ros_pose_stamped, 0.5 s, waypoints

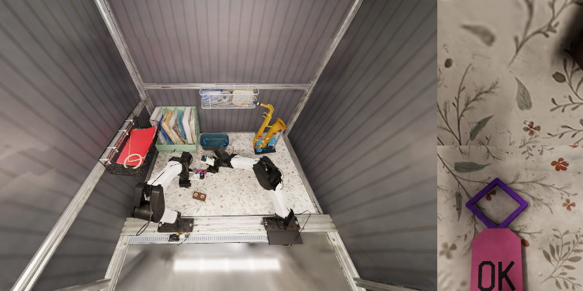R 353 137 63, 11 74 -67, 99 -11 4, 50. L 232 257 84, 1 1 -100, -100 -5 -1, 59. Camera -125 54 897, 63 0 -77, -1 -100 -1
right_pose: {position: {x: 0.3527, y: 0.1368, z: 0.0631}, orientation: {x: -0.677, y: -0.613, z: -0.315, w: 0.259}}
right_gripper: {position: 0.0501}
left_pose: {position: {x: 0.2319, y: 0.2572, z: 0.0838}, orientation: {x: -0.726, y: 0.688, z: 0.000, w: 0.004}}
left_gripper: {position: 0.0590}

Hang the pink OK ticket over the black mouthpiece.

right_pose: {position: {x: 0.3432, y: 0.1388, z: 0.0447}, orientation: {x: -0.682, y: -0.619, z: -0.288, w: 0.261}}
right_gripper: {position: 0.0503}
left_pose: {position: {x: 0.2319, y: 0.2571, z: 0.0838}, orientation: {x: -0.725, y: 0.688, z: 0.000, w: 0.003}}
left_gripper: {position: 0.0603}
